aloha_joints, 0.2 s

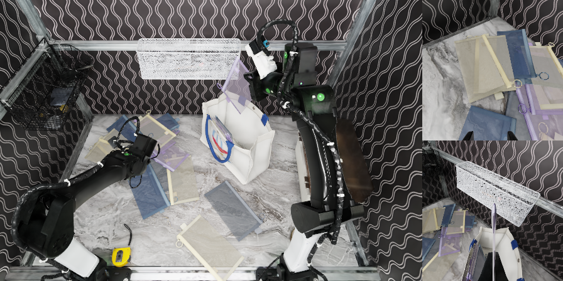R joints 11 102 137 -56 -20 -17, 438 -162 476, 79 51 -34, 58 -80 15, 2. L joints -24 93 63 -34 -35 -63, 377 246 124, 56 39 -73, 70 -70 16, 40. Camera -129 -55 885, 63 0 -78, 0 -100 0
[-0.418, 1.619, 1.103, -0.597, -0.618, -1.108, 0.42, 0.193, 1.784, 2.393, -0.982, -0.355, -0.301, 0.02]

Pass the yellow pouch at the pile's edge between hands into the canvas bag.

[-0.288, 1.735, 1.210, -0.709, -0.553, -1.162, 0.42, 0.192, 1.779, 2.384, -0.974, -0.351, -0.299, 0.00]
